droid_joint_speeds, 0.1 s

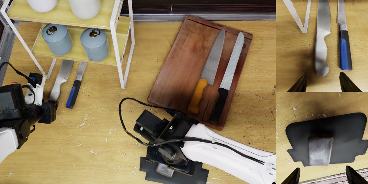R joints 55 97 67 -60 0 72, 166 -62 71, -1 0 -100, -30 -95 1, 76. L joints 9 82 33 1 12 12, 350 329 61, 67 -9 -73, -12 -99 1, 53. Camera -3 -5 855, 44 5 -90, 3 -100 -4

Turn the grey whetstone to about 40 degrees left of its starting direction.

[0.01, -0.05, -0.06, 0.04, 0.03, 0.00, 0.12, -0.03, -0.01, -0.01, 0.01, -0.04, -0.05, 0.39]
